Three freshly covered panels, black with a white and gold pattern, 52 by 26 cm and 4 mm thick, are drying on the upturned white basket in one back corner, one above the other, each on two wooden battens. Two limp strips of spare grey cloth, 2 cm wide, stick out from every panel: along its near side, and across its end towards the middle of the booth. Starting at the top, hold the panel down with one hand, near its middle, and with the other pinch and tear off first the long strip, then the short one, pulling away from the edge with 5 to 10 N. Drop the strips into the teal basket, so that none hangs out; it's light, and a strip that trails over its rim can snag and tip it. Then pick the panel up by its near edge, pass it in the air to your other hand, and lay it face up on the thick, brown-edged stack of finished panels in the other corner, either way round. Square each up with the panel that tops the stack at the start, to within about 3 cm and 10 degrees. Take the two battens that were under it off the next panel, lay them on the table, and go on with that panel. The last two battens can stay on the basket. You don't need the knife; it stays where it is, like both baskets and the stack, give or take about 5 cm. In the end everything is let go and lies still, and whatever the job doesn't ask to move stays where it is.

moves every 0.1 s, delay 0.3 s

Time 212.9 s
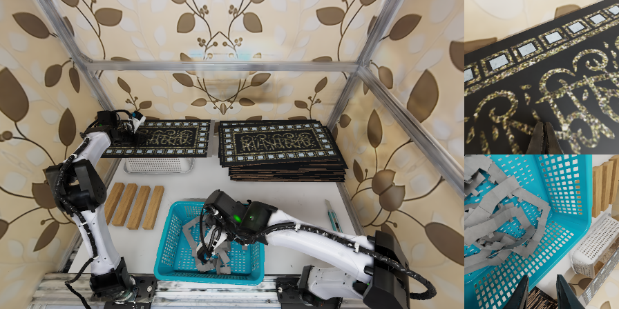C550 R476660309451581531429442540027 L395663411538567564586499450000

R481488578524537517500 L495511498497498501500
R481488581527540519500 L494511498497497501500
R482485582529541521500 L494511498497498501500
R483481582531542523500 L494511498497498501500
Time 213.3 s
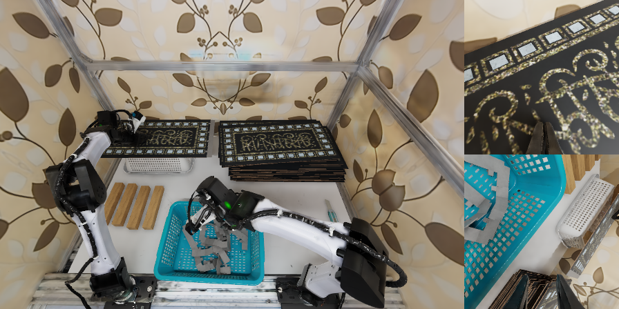C550 R471658329456571554445431546027 L395663411538567564586499450000

R487478577529539523500 L494512498497497501500
R490478571528536522500 L494511498497498501500
R497481559522528519500 L495511498497498501500
R503486551517522515500 L494511498497497501500
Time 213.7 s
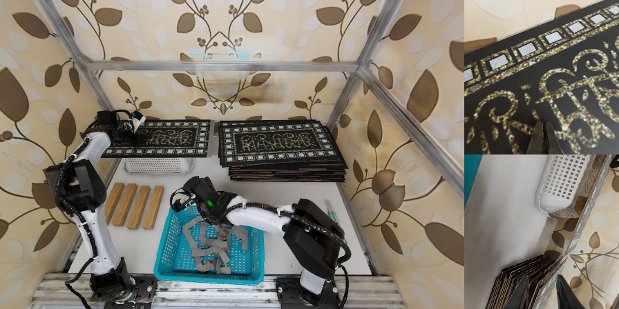C550 R464664350474552581468416544027 L395663411538567564586499450000

R508490540512515511500 L494512498497498501500
R508493532509510509500 L494512498497497501500
R506494523506506507500 L494512498497498501500
R504494517505504505500 L494512498497498501500
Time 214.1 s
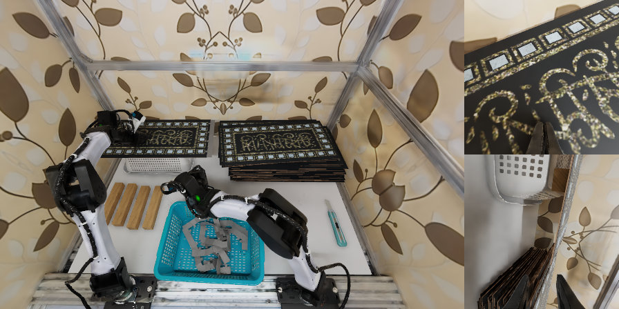C550 R460665366489535593488406533027 L395663411538567564586499450000

R503491513504503504500 L494512498497498501500
R502490510504503504500 L495511498497498501500
R503491510504503504500 L494512498497498501500
R503492509504503503500 L494511498497498501500
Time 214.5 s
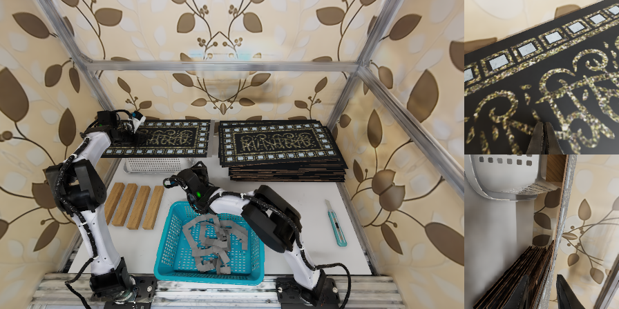C550 R461666371493531595493405531027 L395663411538567564586499450000

R504493509503503503500 L494512498497497501500
R504494508503502502500 L494511498497498501500
R503495505 L494511498497498501500
R501497502 L494512498497498501500
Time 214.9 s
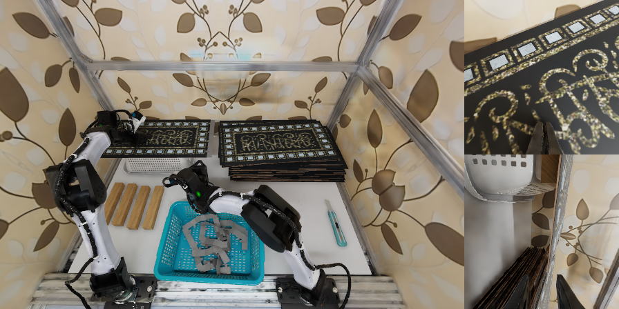C550 R461665372493530595495405529027 L395663411538567564586499450000

L494511498497498501500
L494511498497498501500
R499502499 L494512498497498501500
R499502499 L494512498497498501500
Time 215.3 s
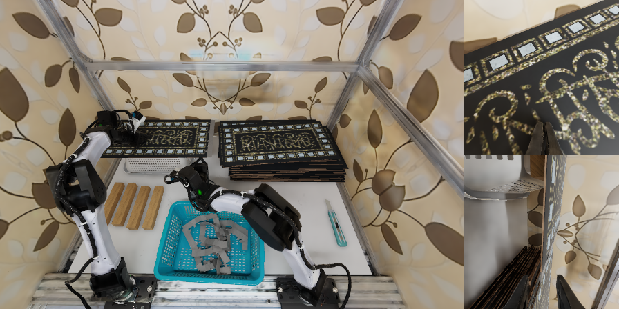C550 R462664374494527596497404527027 L395663411538567564586499450000

L494512498497498501500
L494511498497498501500
L495512498497498501500
R503502505498499501500 L494511498497497501500
R506504511497498501500 L494511498497498501500
R510506518496496503500 L494511498497498501500
R513507524495495504500 L494511498497498501500
R513508526494493504500 L494511498497498501500
R511508524494492505500 L494512498497498501500
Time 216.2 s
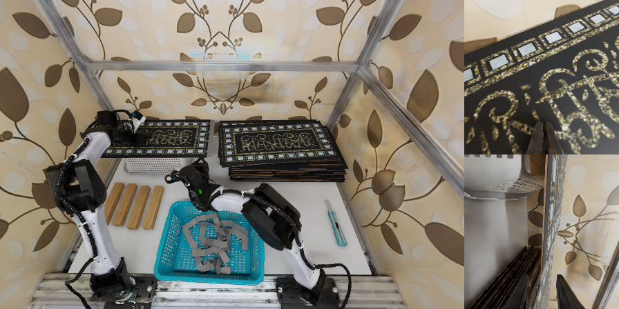C550 R463664376493528596497404528027 L395663411538567564586499450000

R507508519494491505500 L494512498497498501500
R503507515495491505500 L494511498497498501500
R498505507496492503500 L494511498497498501500
R495504502497494502500 L494511498497498501500
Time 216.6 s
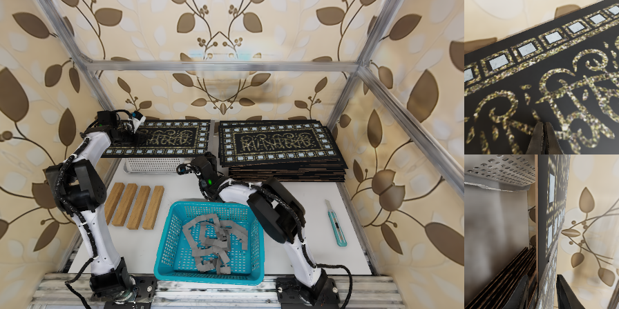C550 R470666385490531594500405532027 L395663411538567564586499450000

R494503499498495502500 L494512498497498501500
R495502499498497501500 L494511498497498501500
R496502498498497501500 L494511498497498501500
R496502498 L494511498497498501500
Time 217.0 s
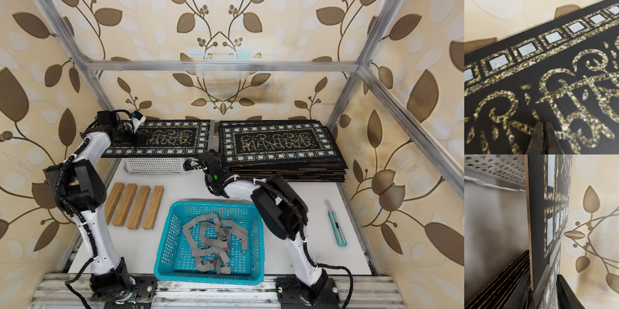C550 R472667388486534593501406534027 L395663411538567564586499450000

R497502499 L494512498497498501500
R498501499 L494511498497498501500
L494511498497498501500
L494511498497498501500
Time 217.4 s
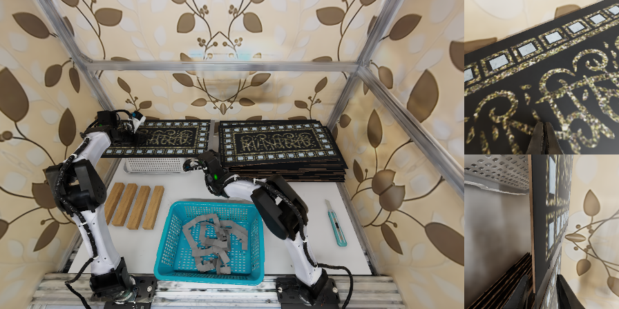C550 R471667388483534592501406535027 L395663411538567564586499450000

L495511498497498501500
L494511498497498501500
L494511498497498501500
R501499500501501500472 L494512498497498501500
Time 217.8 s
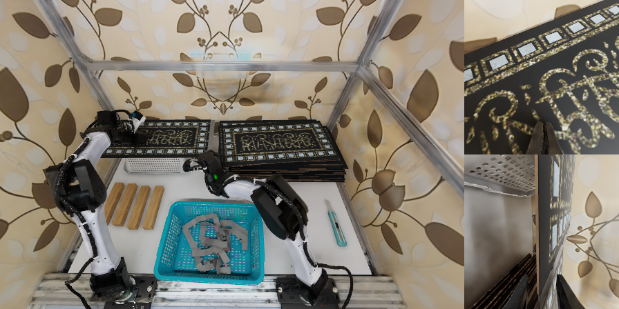C550 R470668388483535592501407536027 L395663411538567564586499450000

R501499501501501500472 L494511498497497501500
R501499501501500500489 L494512498497497501500
R500506498 L495511498497498501500
R500506498 L495511498497498501500
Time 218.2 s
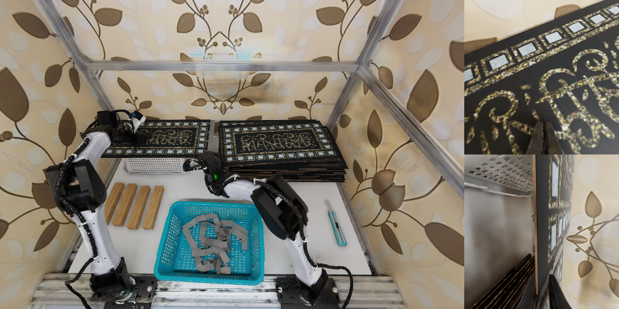C550 R471667388483534592502406535006 L395663411538567564586499450000

R500506498 L495511498497498501500
R501504499 L495511498497498501500
R503501499 L495511498497498501500
R506495501 L495511498497498501500
R508489502 L495511498497498501500
R513481504 L495511498497498501500
R520473507 L495511498497498501500
R528465512 L495511498497498501500
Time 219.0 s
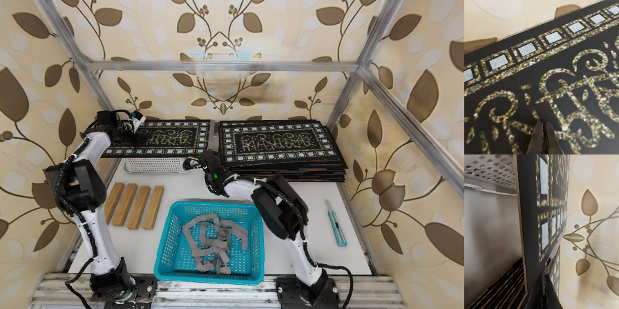C550 R471666389483534593503406534001 L395663411538567564586499450000

R536458517 L495511498497498501500
R545447523503505500500 L495511498497498501500
R550438527505506501500 L495511498497497501500
R546427526506504502500 L495511498497497501500
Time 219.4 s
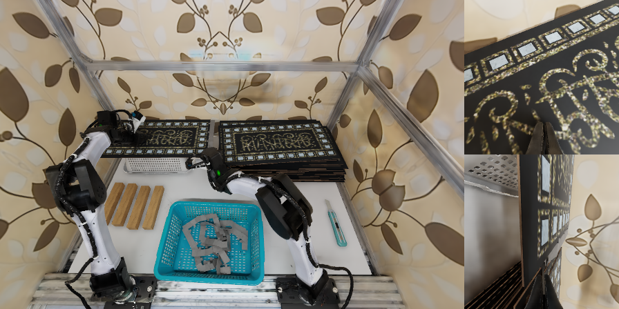C550 R472665389478538590499408539001 L395663411538567564586499450000

R537422520506501502500 L494511498497497501500
R526418506504496501500 L495511498497498501500
R519417494503492500500 L495511498497498501500
R510415474501488497500 L494511498497498501500
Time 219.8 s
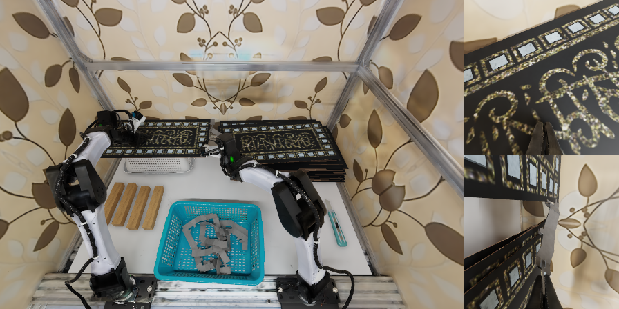C550 R488655398484539591500408540001 L395663411538567564586499450000

R504410460500484496500 L494511498497497501500
R497413446499481496500 L495511498497497501500
R494421438497479495500 L495511498497498501500
R491443428496478493500 L495511498497498501500
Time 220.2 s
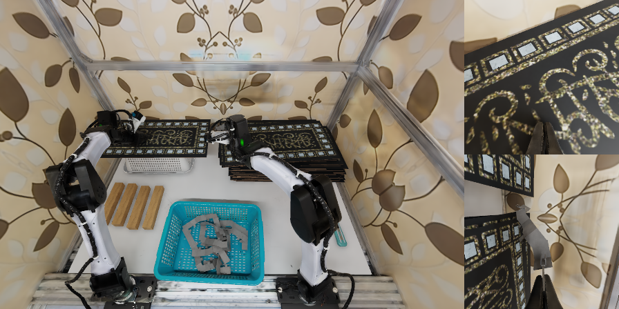C550 R493635397478539589497408540001 L395663411538567564586499450000

R486461421494476492500 L494511498497497501500
R485481413494476492500 L495511498497497501500
R486490411494476492500 L495511498497497501500
R488496409495477492500 L494511498497498501500
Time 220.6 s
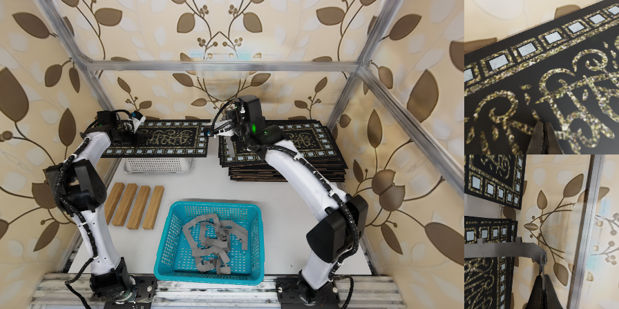C550 R492612381463541583487409539001 L395663411538567564586499450000

R488499410495477493500 L495511498497498501500
R489500411496477493500 L495511498497498501500
R490501412496478493500 L495511498497497501500
R491500413496478493500 L494511498497497501500
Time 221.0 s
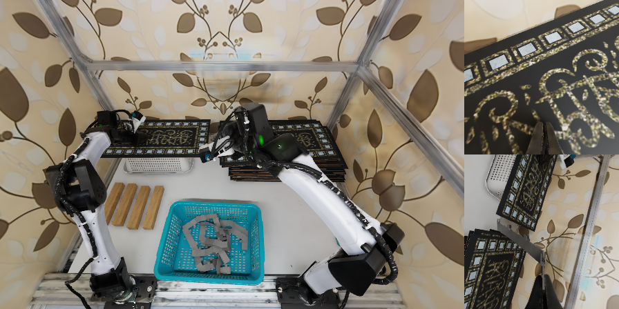C550 R486608355447550569471413540001 L395663411538567564586499450000

R493501414495479493500 L495511498497497501500
R495502422495481493500 L495511498497498501500
R498503429496483494500 L494511498497498501500
R501502449497489495500 L494511498497498501500
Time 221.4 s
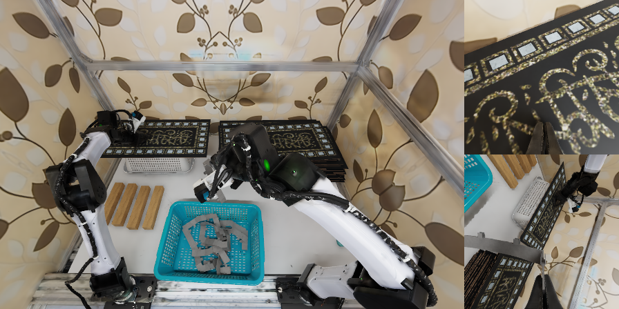C550 R480608327435556552456417535001 L395663411538567564586499450000

R504499465498494497500 L495511498497497501500
R507497483 L495511498497497501500
R508494493 L495511498497497501500
R508491497502502502500 L494511498497498501500
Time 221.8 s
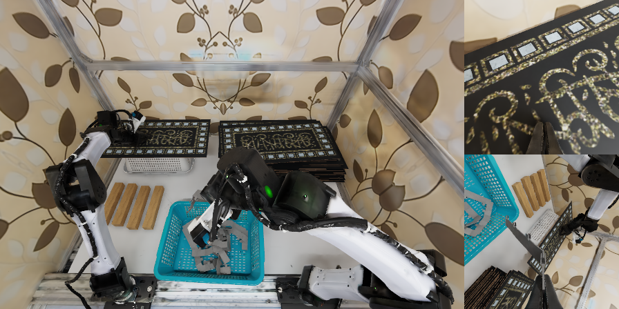C550 R476610306430563535444422529001 L395663411538567564586499450000

R507489498502501503500 L495511498497498501500
R506489498502501503500 L494512498497498501500
R506489498502501503500 L495511498497497501500
R505491498502501503500 L495511498497497501500
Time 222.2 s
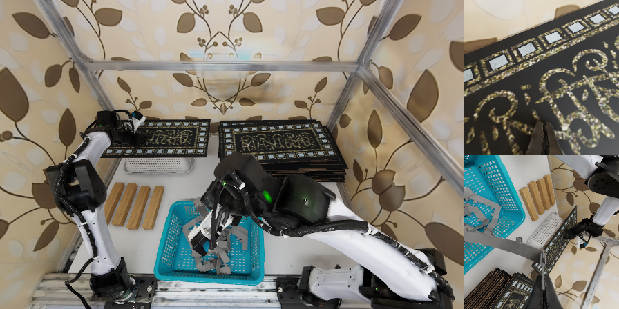C550 R477611303432565533442424529001 L395663411538567564586499450000

R503493499 L495511498497497501500
R501497500 L495511498497498501500
L494511498497498501500
R498501501 L495511498497498501500
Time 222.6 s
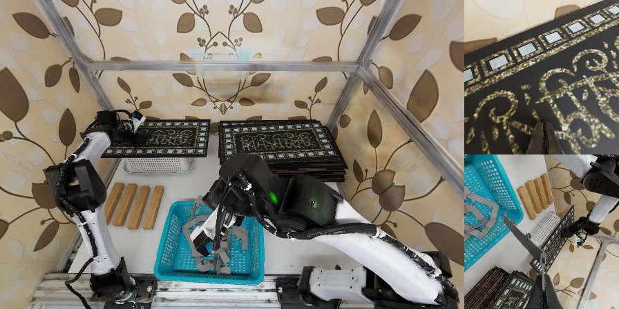C550 R478609303430563535444422528001 L395663411538567564586499450000

R498501501 L495511498497497501500
R498501500 L495511498497497501500
R498501500 L495511498497497501500
R498501501 L495511498497498501500
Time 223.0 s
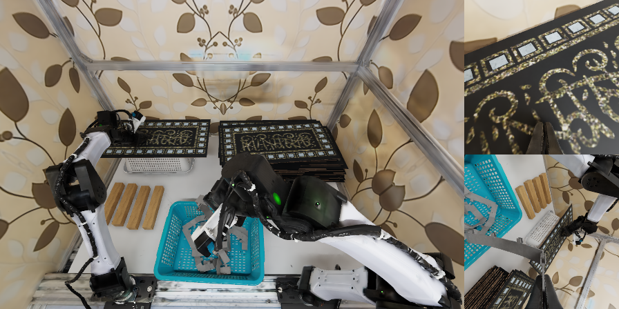C550 R479608303430562535444422528001 L395663411538567564586499450000

R498501501 L495511498497498501500
R498501501 L494511498497498501500
R499501501 L495511498497497501500
L495511498497497501500
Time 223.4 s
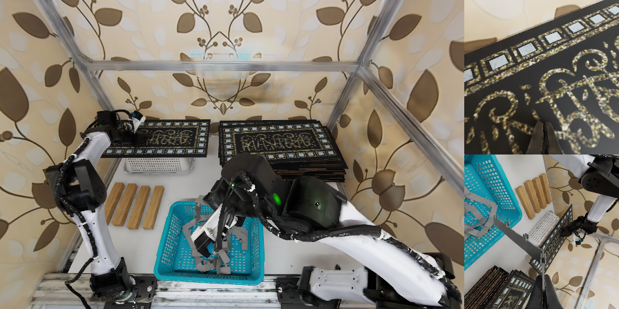C550 R479608303430562535444422528001 L395663411538567564586499450000

R499502501 L495511498497497501500
R499502501 L495511498497498501500
R499502500 L495511498497498501500
L495511498497498501500
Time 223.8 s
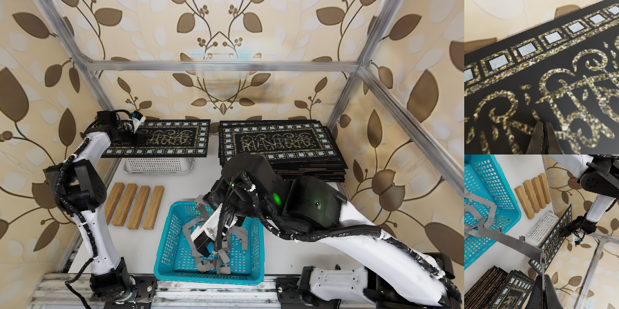C550 R479608303430562535445421528001 L395663411538567564586499450000

L494511498497497501500
L494511498497497501500
L495511498497497501500
L495511498497498501500
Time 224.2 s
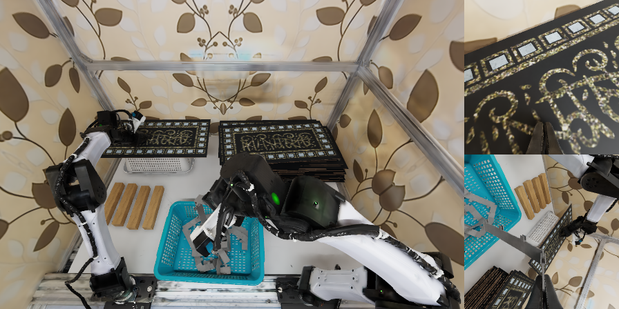C550 R478608303430562535444422528001 L395663411538567564586499450000

L495511498497498501500
L495511498497498501500
L495511498497498501500
L494511498497497501500
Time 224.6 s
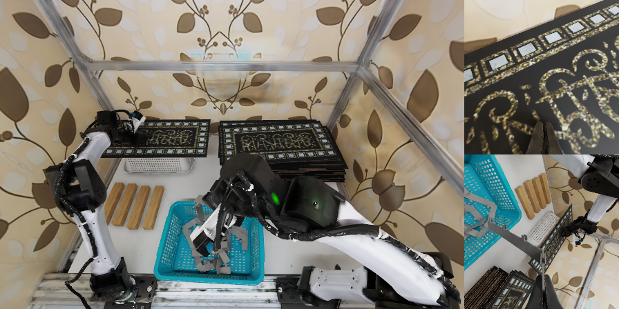C550 R478608303430562535444422528001 L395663411538567564586499450000

L495511498497497501500
L495511498497497501500
L494511498497498501500
L494511498497498501500
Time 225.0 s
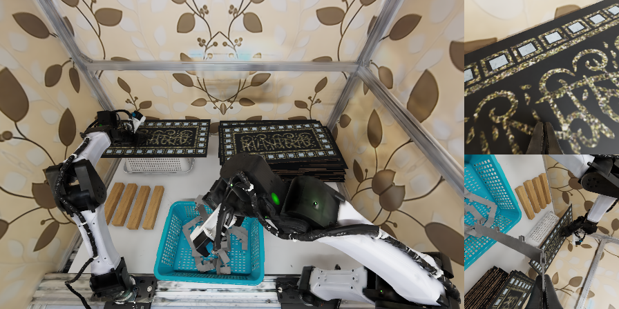C550 R478608303430562535444422528001 L395663411538567564586499450000

L495511498497498501500
L495511498497497501500
L495511498497497501500
L495511498497498501500
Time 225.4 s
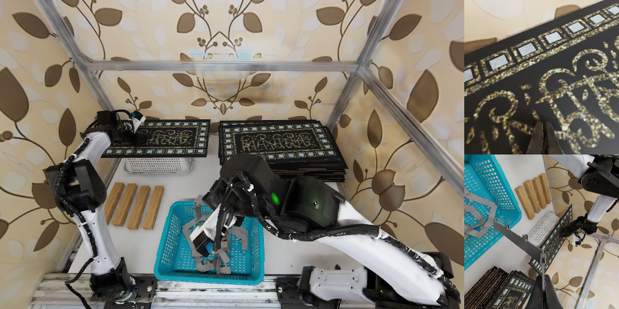C550 R478608303430562535444422528001 L395663411538567564586499450000

L495511498497498501500
L494511498497498501500
L495511498497497501500
L495511498497497501500
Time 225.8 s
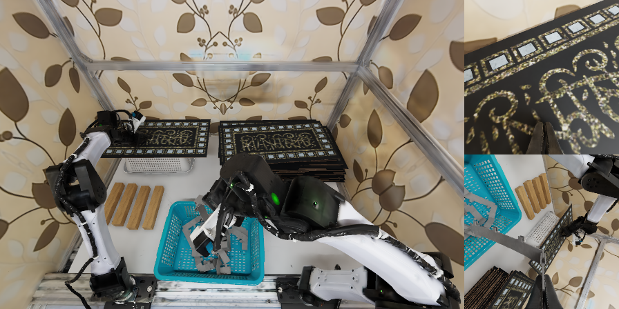C550 R478608303430562535444422528001 L395663411538567564586499450000

L495511498497497501500
L494511498497498501500
L494511498497498501500
L495511498497498501500
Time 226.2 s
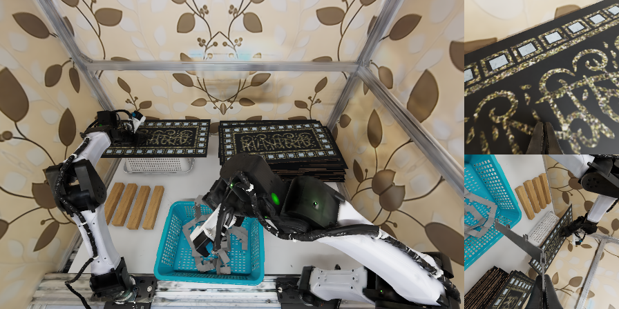C550 R478608303430562535444422528001 L395663411538567564586499450000

L495511498497497501500
L494511498497497501500
L495511498497497501500
L495511498497498501500
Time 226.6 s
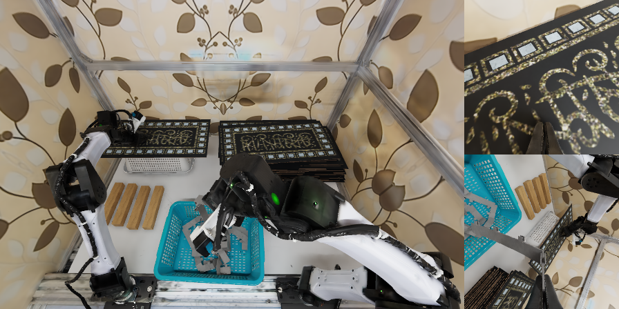C550 R478608303430562535444422528001 L395663411538567564586499450000

L495511498497498501500
L494511498497498501500
L494511498497497501500
L495511498497497501500
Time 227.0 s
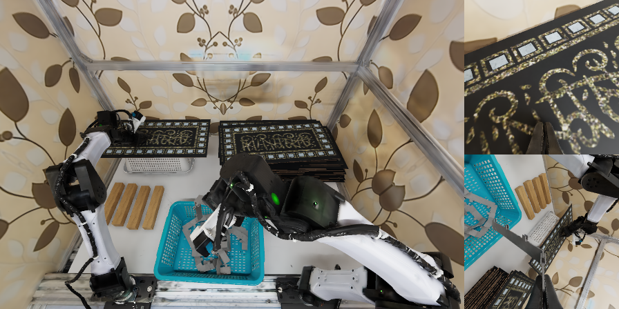C550 R478608303430562535444422528001 L395663411538567564586499450000

L495511498497497501500
L495511498497498501500
L495511498497498501500
L494511498497498501500
L495511498497497501500
L495511498497497501500
L495511498497497501500
L495511498497498501500
L495511498497498501500
L494511498497498501500
L495511498497497501500
L495511498497497501500
R501507500499500499500 L494507497497497501500
R501513500499500498500 L494503497497498501500
R501531500498500495500 L494492494498498502500
R500542500497500495500 L494480491498498502500
R500557500497500494500 L492471484504501507514
R498565501497500493500 L490462479511505511507
R497569502497500493500 L486459471522510518506
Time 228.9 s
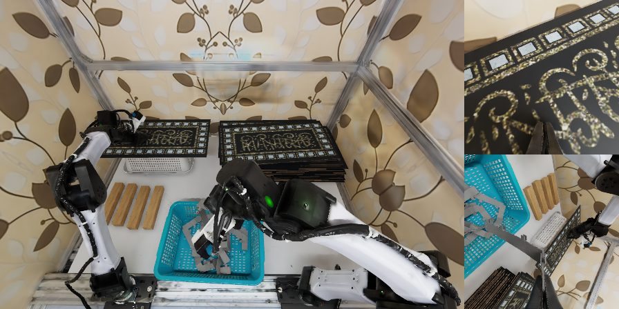C550 R479617303434568533440426531001 L394663411538568563586499450000

R494568503497500494500 L481455469532514523500
R493560504498500496514 L480452471541518528508
R491555504498500496507 L481450475547521531507
R491538505499500498513 L483448478550523533509
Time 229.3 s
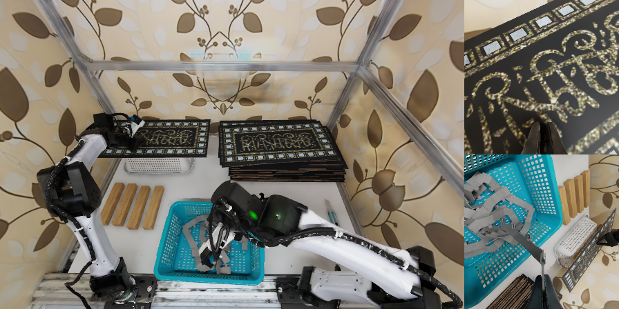C550 R481643301445579528430438535001 L393663402535570562584507445007

R491525504500500500507 L484447478552525534506
R496505509502501503518 L485445477553525535509
R500494513503502504512 L486444474553525536506
R511482526505505505511 L488444472553525537509
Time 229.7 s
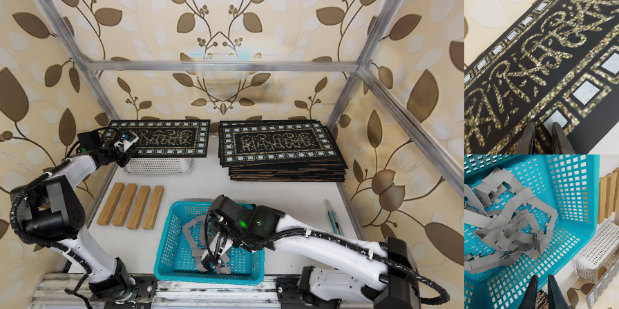C550 R481661301451584524425445538012 L387662389533557575568541439017

R521471536507507506505 L490443470553526537506
R532460550511511510505 L494439478554526536507
R536453555513512512500 L497441483553525534500
R539454560517514514508 L500458491544521528500
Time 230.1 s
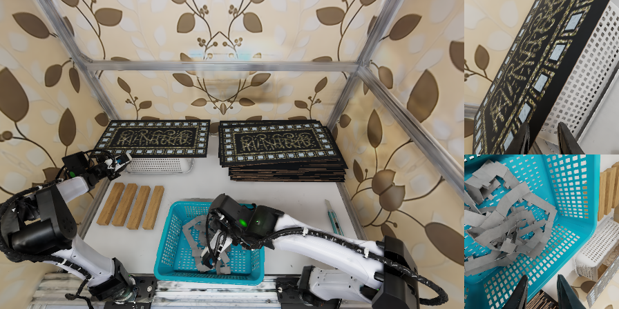C550 R481661306450582528428443539030 L381664378537541583543572446028

R538457563519516516507 L501478497534516522500
R538462565522518518513 L502483502527512518500
R539467567524520519509 L502480505524509515500
R539466569526521520514 L501469506522507514500
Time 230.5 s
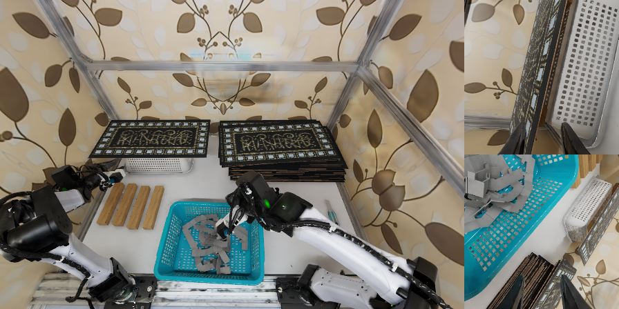C550 R495650324449571548443430544037 L377664372545523586520592465033

R539460572528522521509 L501464505521506512500
R535456568528521521511 L502460504519506511500
R531458563527519520507 L503460503518506510500
R523465547522514516506 L503460502516505509500
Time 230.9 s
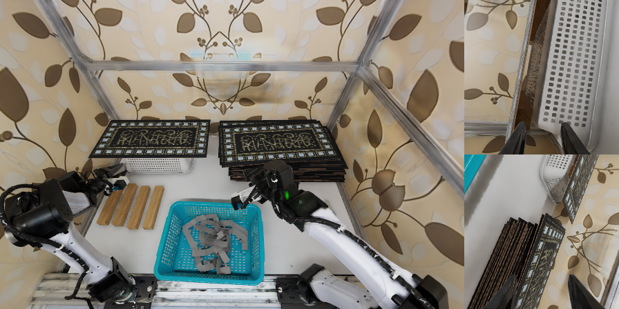C550 R510644345456552573466415540054 L377672373548520586514594470033

R518469534518511513500 L503460502516505509500
R511473520513507509500 L503461502516505509500
R507479511509504506500 L503461502515505509500
R506487507506503503500 L502463502514504508500
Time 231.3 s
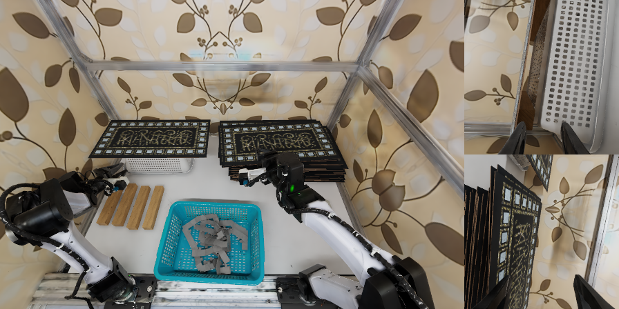C550 R519638362464530588487405527064 L376672374548518586513595473033

R506491506504503502500 L501467502513503508500
R506493505503503501500 L499472503511502507500
R506495505502502501500 L498482502507501504500
R505496504 L498492502503500502500
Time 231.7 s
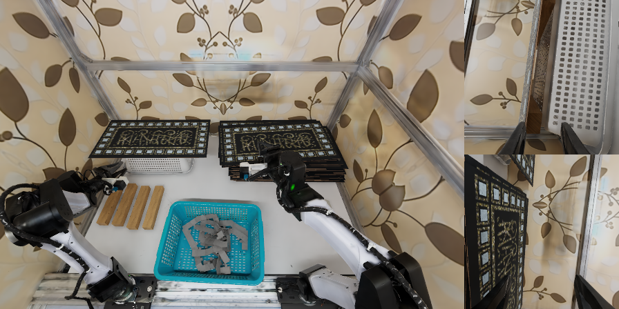C550 R520634364465522591492402520064 L377668373550515585510597478033

R503497503 L499498501
R500497501 L498501500
R499497500 L498501500
R499498500
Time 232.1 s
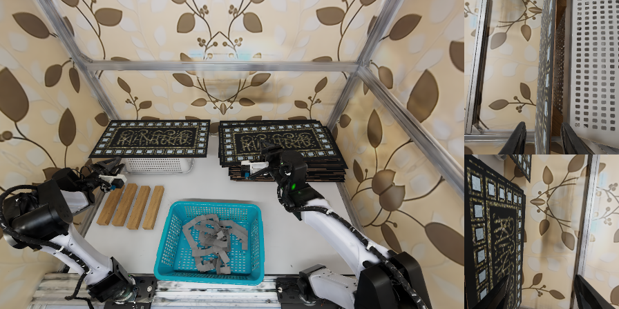C550 R522633365467520592493402519064 L378662374551510585504599486033

R499498500
R499498500
L498501500
R499498500 L499502500
L499502500
hold
L499502501
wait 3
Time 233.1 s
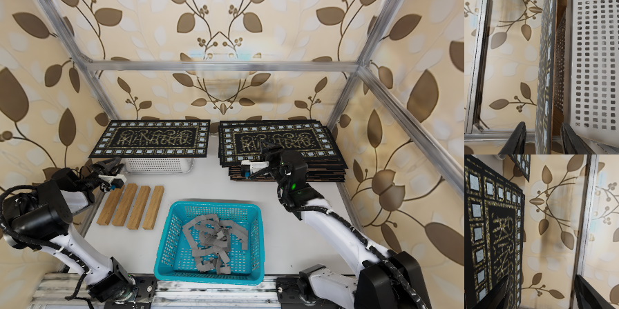C550 R522633366467520592494402519064 L377662374551510585504599486033

hold
hold
hold
L501502506499496501500
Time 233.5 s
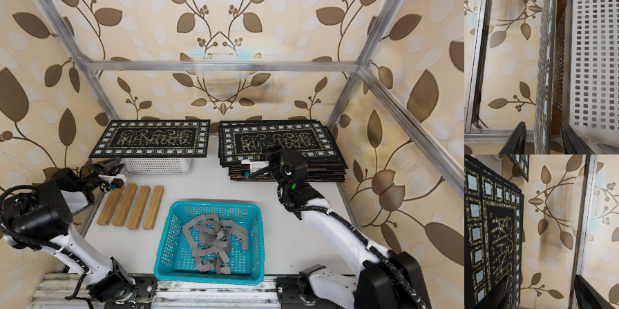C550 R522632366467519592494402518064 L377662374551510586504599485033

L502504512498493502500
L503507520498488503500
L505508525497486504500
L505508527497483505500
L502508527497481506500
L499508522497482506500
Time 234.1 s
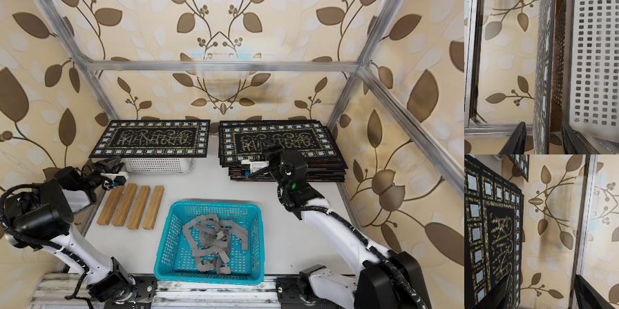C550 R522632366467519592494402518064 L377663378544513589504599484033

L498506518498483506500
L496504511504488504483
L497502506511493503483
L498501503516496502474
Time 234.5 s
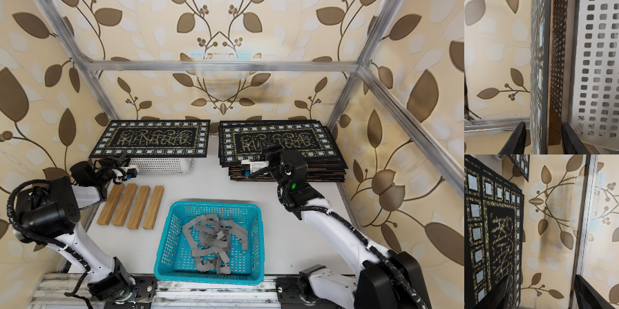C550 R522632366467520592494402519064 L379665385529518594501598480033

L501505500518499502483
L503501499514500501494
L505508497506500500500
L506500497503501501500
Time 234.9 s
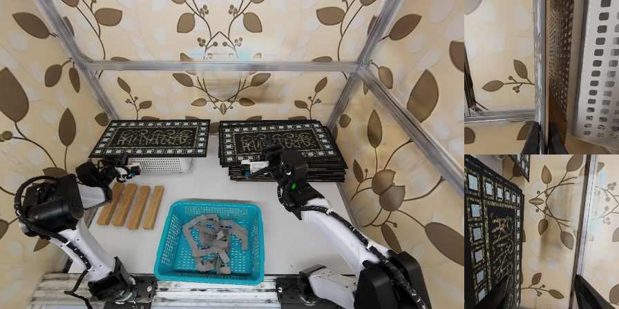C550 R522632366467520592494402519064 L377665388521510597499600490006

L505496497
L505485495
L506473495
L515462493
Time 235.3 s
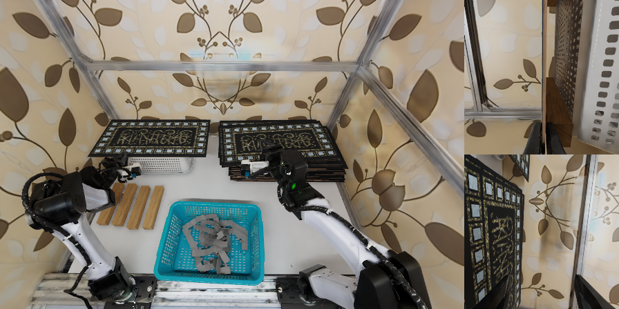C550 R522632366467520592494402519064 L377665388521502598500600498004

L524454493503500501497
L543454493506499502497
L561456494508500503497
L576463493508500503497
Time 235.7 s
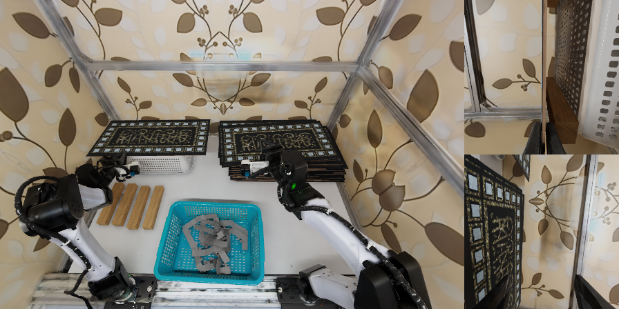C550 R522632366467520592494402519064 L378661387520507598501600493004

L579466493508498502497
L576464493510495502497
L572460493512493502497
L569457493513491501497
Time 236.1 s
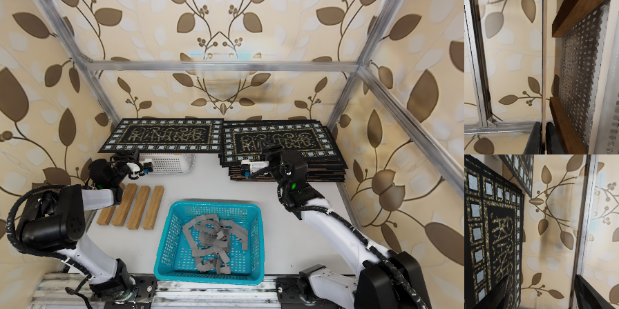C550 R522632366467520592494402519064 L398655385522510597500599489004

L567454493514491500497
L567452494514490499497
L566446497515490498497
L562447498515491497497
